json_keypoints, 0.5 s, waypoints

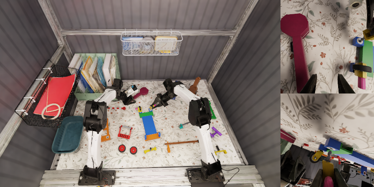R 437 -47 67, -16 71 -68, -82 -48 -32, 17. L 491 107 69, 21 -67 -72, -91 -40 10, 33. Camera -107 67 894, 63 -1 -78, -2 -100 0
{"right": {"points": [456.3, -132.8, 149.2, 452.3, -38.1, 73.3, 421.9, -56.1, 61.6]}, "left": {"points": [466.4, 186.6, 155.2, 467.0, 96.2, 72.0, 515.8, 117.3, 66.5]}}

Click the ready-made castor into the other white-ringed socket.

{"right": {"points": [456.8, -133.4, 135.0, 446.9, -42.6, 56.6, 430.6, -52.1, 50.1]}, "left": {"points": [466.7, 186.2, 155.9, 466.9, 95.8, 72.5, 516.3, 116.8, 67.2]}}
